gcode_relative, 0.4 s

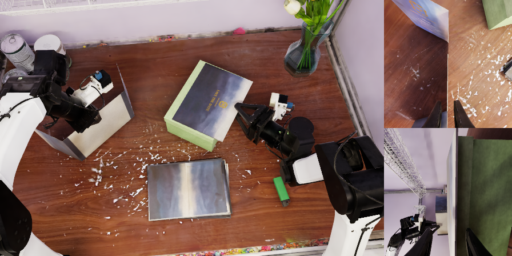R 431 -118 103, 65 75 -8, -5 -6 -100, 44. L 393 266 142, 25 -24 -94, -69 -73 0, 18. Camera 9 -6 874, 43 2 -90, 1 -100 -2

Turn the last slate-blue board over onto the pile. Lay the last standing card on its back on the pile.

T1 G91 G1 X0.7 Y0.0 Z0.3 A0.0 B0.1 C0.1 S44.5
T2 G91 G1 X0.0 Y0.0 Z0.0 A0.0 B0.0 C0.0 S18.0
